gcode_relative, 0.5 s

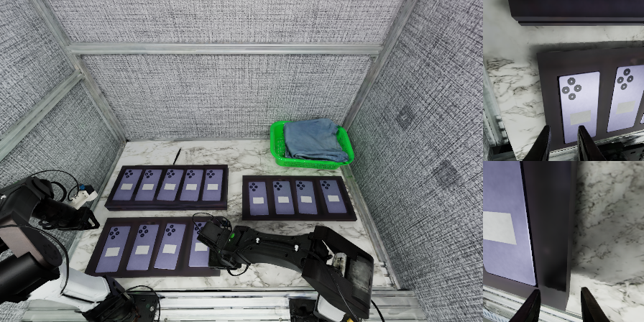R 133 21 40, 1 30 -95, 5 -95 -30, 39. L 220 466 112, 10 -20 -98, -2 -98 20, 29. Camera -47 -58 800, 64 2 -77, 3 -100 0

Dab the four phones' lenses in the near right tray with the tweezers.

T1 G91 G1 X0.1 Y0.5 Z2.8 A1.4 B-0.6 C-0.4 S39.4
T2 G91 G1 X56.8 Y-24.1 Z0.3 A1.7 B-4.2 C-0.5 S28.1
